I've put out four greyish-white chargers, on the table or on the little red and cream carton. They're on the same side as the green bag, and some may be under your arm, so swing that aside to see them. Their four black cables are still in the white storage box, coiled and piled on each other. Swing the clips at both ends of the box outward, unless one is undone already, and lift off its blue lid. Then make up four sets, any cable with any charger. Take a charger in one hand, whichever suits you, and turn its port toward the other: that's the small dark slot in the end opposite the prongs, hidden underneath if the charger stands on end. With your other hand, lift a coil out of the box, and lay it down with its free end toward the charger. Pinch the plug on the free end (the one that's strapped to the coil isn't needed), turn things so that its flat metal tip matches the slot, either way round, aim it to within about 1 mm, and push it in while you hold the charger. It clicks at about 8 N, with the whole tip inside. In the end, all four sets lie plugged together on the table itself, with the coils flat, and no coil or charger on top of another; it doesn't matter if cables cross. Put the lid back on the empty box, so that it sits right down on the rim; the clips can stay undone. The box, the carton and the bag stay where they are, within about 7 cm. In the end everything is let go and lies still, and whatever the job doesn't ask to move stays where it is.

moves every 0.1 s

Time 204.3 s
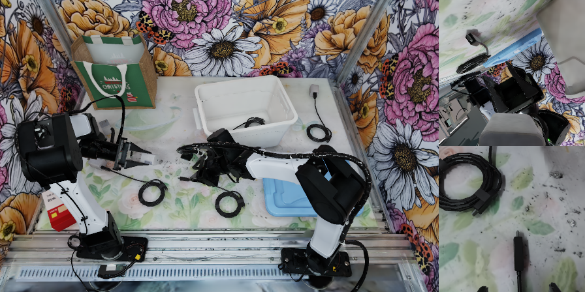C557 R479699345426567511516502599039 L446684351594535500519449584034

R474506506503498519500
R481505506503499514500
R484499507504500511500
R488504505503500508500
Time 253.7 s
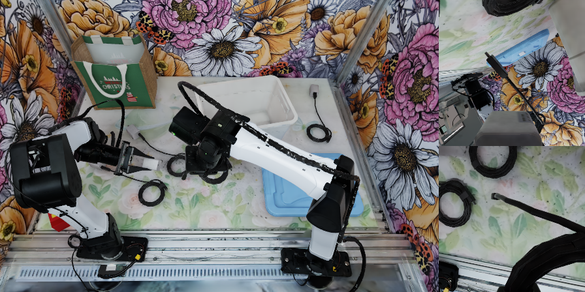C557 R489665332480596519598518512015 L450680344591542502519454587034

R510537495495500487490
R512545495494500485490
R510536496495500487490
R514535494497500491490
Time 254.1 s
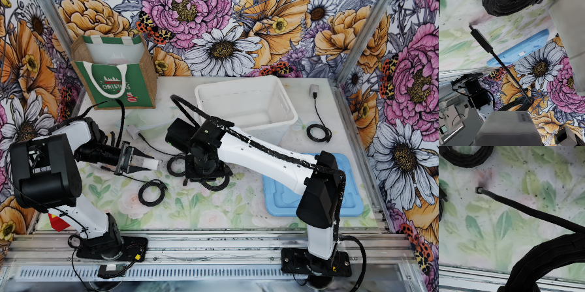C557 R490677331491599512599508511015 L450680344591542502519454587034

R519533492499499494490
R524537490500499495490
R517520494
R514514496503499502490
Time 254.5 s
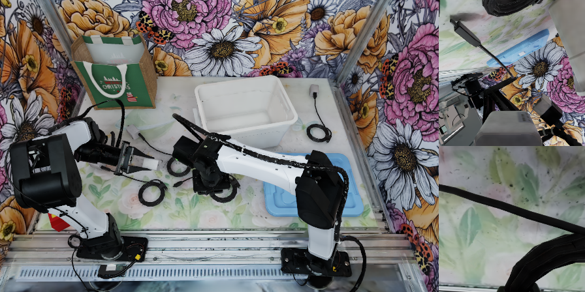C557 R496691328499600508599500511015 L450680344591542502519454587034

R516515496504499502490
R523524492
R519518494
R515516496502499500490
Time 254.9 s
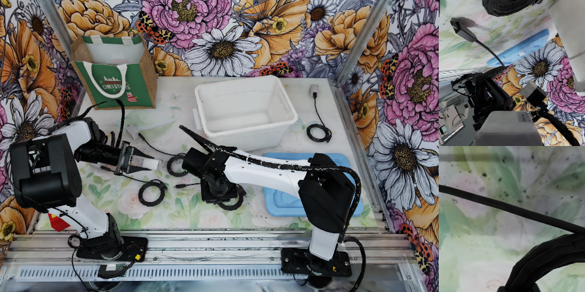C557 R502700325499600508599500511015 L450680344591542502519454587034

R512512498
R515513497
R516512496
R514508498502499500490
